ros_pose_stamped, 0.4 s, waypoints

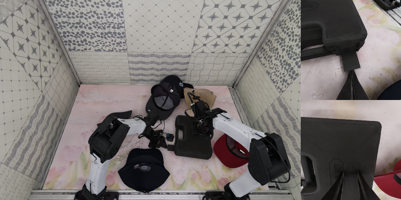R 310 -214 81, 22 -10 -97, -11 -99 7, 32. L 257 -27 14, -26 -67 -69, -93 36 1, 2. Camera -109 69 884, 63 -1 -78, 0 -100 1
right_pose: {position: {x: 0.3099, y: -0.2143, z: 0.0808}, orientation: {x: 0.991, y: -0.052, z: 0.112, w: 0.043}}
right_gripper: {position: 0.0317}
left_pose: {position: {x: 0.2565, y: -0.0271, z: 0.0136}, orientation: {x: 0.522, y: -0.757, z: 0.220, w: 0.325}}
left_gripper: {position: 0.0024}

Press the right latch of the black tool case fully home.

right_pose: {position: {x: 0.2885, y: -0.2072, z: 0.0612}, orientation: {x: 0.997, y: -0.045, z: 0.060, w: 0.031}}
right_gripper: {position: 0.0323}
left_pose: {position: {x: 0.2553, y: -0.0355, z: 0.0088}, orientation: {x: 0.531, y: -0.758, z: 0.210, w: 0.314}}
left_gripper: {position: 0.0017}
